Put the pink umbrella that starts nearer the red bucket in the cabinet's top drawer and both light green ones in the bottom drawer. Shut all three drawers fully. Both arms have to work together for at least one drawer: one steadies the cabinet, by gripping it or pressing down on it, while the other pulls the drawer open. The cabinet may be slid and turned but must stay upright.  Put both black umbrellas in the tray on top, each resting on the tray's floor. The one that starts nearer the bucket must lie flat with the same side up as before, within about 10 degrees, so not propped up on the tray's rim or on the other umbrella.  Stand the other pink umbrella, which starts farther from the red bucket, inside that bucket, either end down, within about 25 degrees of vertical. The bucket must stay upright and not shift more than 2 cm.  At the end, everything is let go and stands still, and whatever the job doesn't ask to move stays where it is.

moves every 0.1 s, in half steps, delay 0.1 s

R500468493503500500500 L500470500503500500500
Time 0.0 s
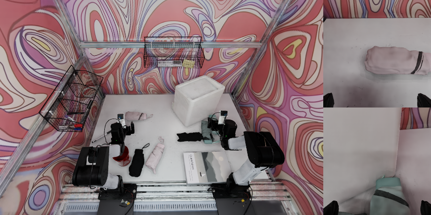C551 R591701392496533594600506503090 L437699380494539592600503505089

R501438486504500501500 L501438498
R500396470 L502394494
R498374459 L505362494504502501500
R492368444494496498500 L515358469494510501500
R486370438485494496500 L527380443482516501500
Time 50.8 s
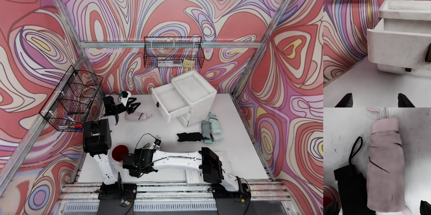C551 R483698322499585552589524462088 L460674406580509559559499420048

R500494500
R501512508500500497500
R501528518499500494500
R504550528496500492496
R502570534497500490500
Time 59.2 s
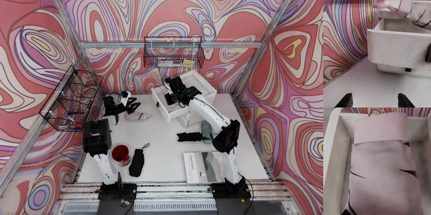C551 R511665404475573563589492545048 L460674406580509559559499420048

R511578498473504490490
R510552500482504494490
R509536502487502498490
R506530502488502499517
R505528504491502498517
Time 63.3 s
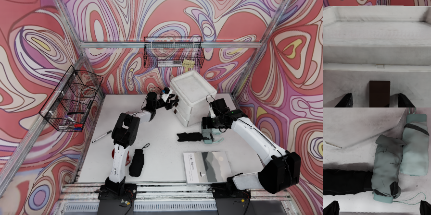C551 R578684368499590544600500502088 L525673414588504547547500411048

R595586550497496500500 L533534522493496502500
R566560539502492501500 L525518513494496501500
R546542532504490501500 L521502508498498499500
R519522519506490499500 L519504504
R503514510503490500500 L519504504
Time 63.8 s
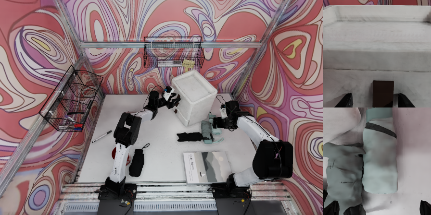C551 R594697375501591541600500497088 L527673416588504547547500412048

R494510501501490498500 L519504504
R495510496500492500500 L520504503
R495510496500492500500 L519504504
R495510496498494499500 L519504504
R496508495 L518504503
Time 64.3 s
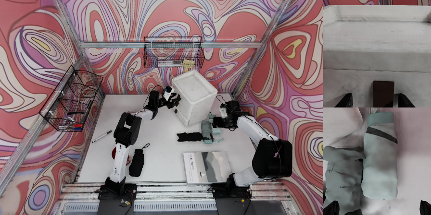C551 R594697376500591542600500500088 L527673416588505547548499412048

R498506496 L514506501
R500504497 L508508499
L504508498
L504508498
L502508497
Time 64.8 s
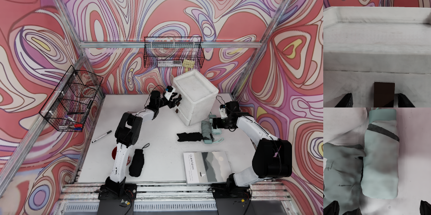C551 R594698376500591541600500502088 L529673417587504548548499412048

L502508497
L502508497
L502508497
L502508497
L502508497
L502508497
L502508497
L501508498
R500516507500502500493 L481482486503500500500
R501534516500504500493 L460458473507500498500
R502552521502504501487 L428460459508500499500
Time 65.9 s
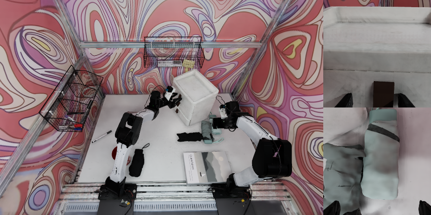C551 R594699376500591541600500502084 L529675416588504548548499412048

R502562524502506501491 L397440454512498497500
R503558530504506501494 L394438461520498497500
R504550535507506500500 L397456474521496498500
R505546536507506500500 L429534482511498506500
R507546535507504500500 L455606484500500513500
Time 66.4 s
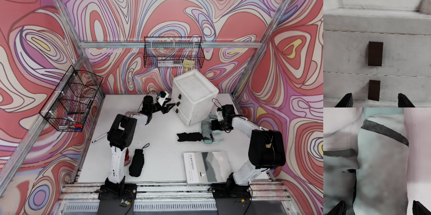C551 R594712380500592540600500500072 L516680407588509548548497412048

R509542532506504499500 L470622487499500514500
R505542526 L472626491499498514500
R504526518 L470588493502498511500
R504512511 L473544500508496506500
R504502505 L475504507513496502500
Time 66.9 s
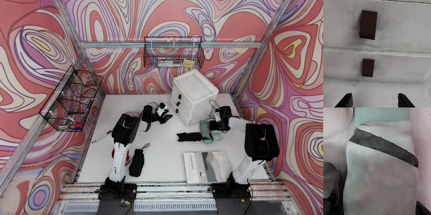C551 R595719385501591541600499500072 L515706403587520545547494412048

L476488509512496501500
L473484510510496500500
L473486510507494500500
R501504498 L476486509507496500500
L476486509506496499500
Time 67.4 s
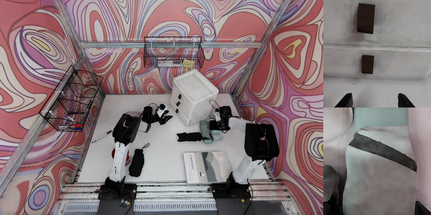C551 R595719385501591542600499499072 L515706403587520545546497411048

L476486509506496499500
L480486507506496499500
L490484503
L500484500
L503482500
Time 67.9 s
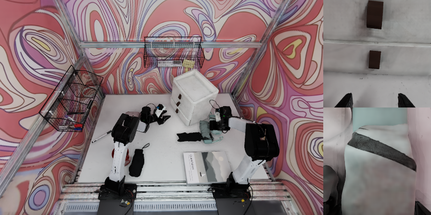C551 R595719385501591542600499499072 L511707404586519547548498412048

L503484500
L503484500
L503486500
L503492500
hold
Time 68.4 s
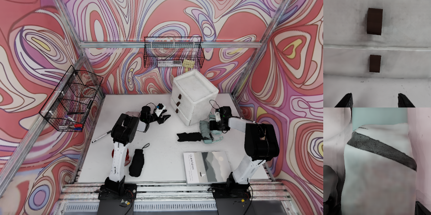C551 R595720385501591542600499499072 L512704404586518547548500412048

hold
hold
R500500500500500500494 L512510504
R500500500500500500494 L522518511
R500500500500500500490 L541532523
R500498500500500500493 L558546533
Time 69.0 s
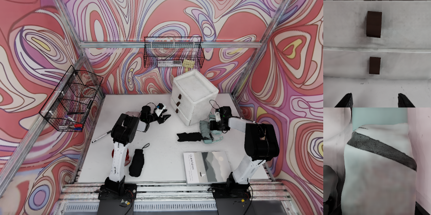C551 R595720385501591542600499499064 L514703405587516547547501412048

R500500500500500500460 L561564535494498501500
R500500500500500500460 L555572533492496501500
R500500500500500500460 L547562535490494500500
R500500500500500500460 L544550535490494500500
R506468502504500501460 L536544529489494502490
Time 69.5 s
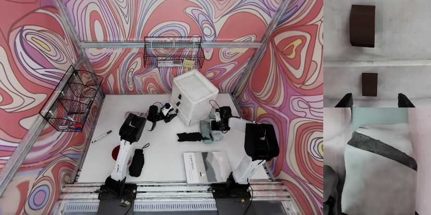C551 R595720385501591542600499499049 L526708411588514546546503411048

R514436505507500500460 L528546523488494503490
R522408504507500500490 L515550514486494505494
R529384504508498499490 L504552511485494504500
R529366514511496498490 L501552506485494504500
R526364515514494498490 L501550506488496503500
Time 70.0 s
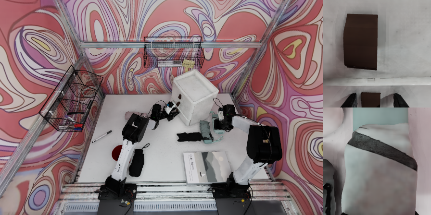C551 R599713383502592540600500496049 L529707413587514546546504411038

R520386510510494497490 L501550506488496503500
R513408502506494499490 L501548506488496503500
R506444499501494498490 L500544503488496503500
R502468501500494500490 L500526500492498501500
R500474507503494500490 L502506501
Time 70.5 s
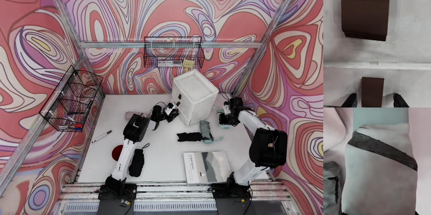C551 R602701383502592539600500496049 L529714413586519547548499412038

R500470513507494500490 L502494501
R500468517510494500490 L502494501
R500468520511496498490
R500468520511496498490
R500468520511496498490
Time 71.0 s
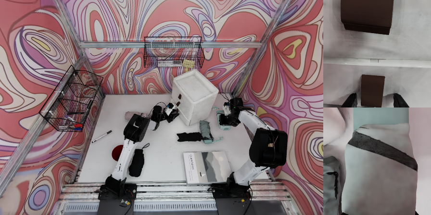C551 R602701383501593537600500496048 L529714414586518547548499412038

R501470518510496497490
R500476513508496499490
R500484507
R499490502
R499490502
